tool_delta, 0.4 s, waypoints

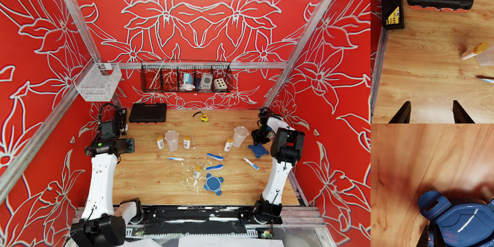R 467 846 538, -1 100 -3, 35 -2 -94, 8. L -289 644 400, -6 83 55, 100 1 10, 51. Camera 873, 0 76 65, 100 0 0

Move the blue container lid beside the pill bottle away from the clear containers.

R506493507503503500494 L500500500500500500501
